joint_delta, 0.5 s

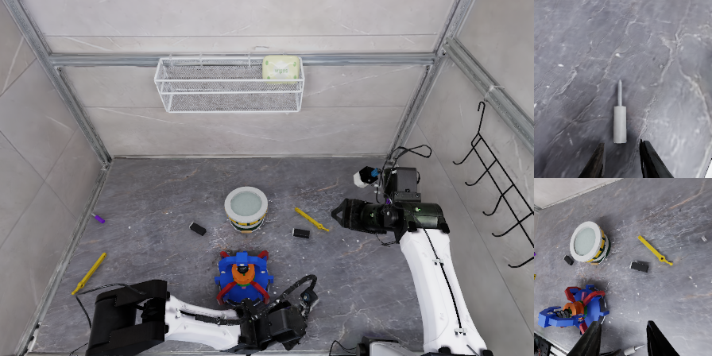R joints -4 69 71 -57 -27 7, 298 -251 249, 52 42 -74, 9 -89 -45, 41. L joints -81 111 58 5 -19 -20, 125 -146 27, 41 -57 -72, -81 -59 0, 30. Camera -120 -51 885, 65 -1 -76, -2 -100 0

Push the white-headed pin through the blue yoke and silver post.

R500500500500500500501 L514540519527509511501
